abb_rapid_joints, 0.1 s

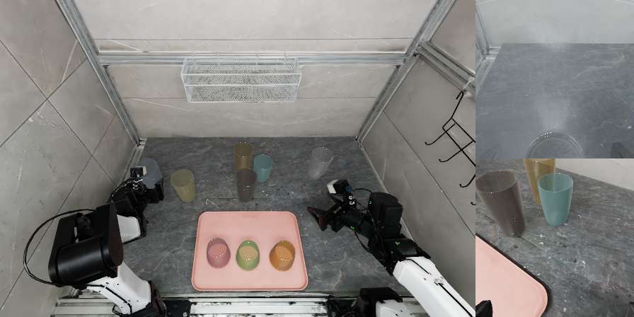R joints 3 49 24 -5 -30 -14, 285 -208 177, 72 53 -44, 58 -81 -3, 92. L joints 21 99 28 52 22 7, 416 397 107, 95 -3 -31, -2 -100 2, 74. Camera -46 64 800, 64 0 -77, 0 -100 0
T_ROB_R: MoveAbsJ [2.5,49.3,24.5,-5.5,-29.9,-14.3], vmax, fine, tool0;
T_ROB_R: g_MoveTo 92.4;
T_ROB_L: MoveAbsJ [20.6,99.5,28.1,51.8,22.0,6.8], vmax, fine, tool0;
T_ROB_L: g_MoveTo 74.1;

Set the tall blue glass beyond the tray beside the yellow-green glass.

T_ROB_R: MoveAbsJ [1.4,47.0,22.8,-3.8,-25.0,-11.8], vmax, fine, tool0;
T_ROB_L: MoveAbsJ [21.0,102.1,26.3,51.8,20.8,9.6], vmax, fine, tool0;
T_ROB_L: g_MoveTo 32.5;
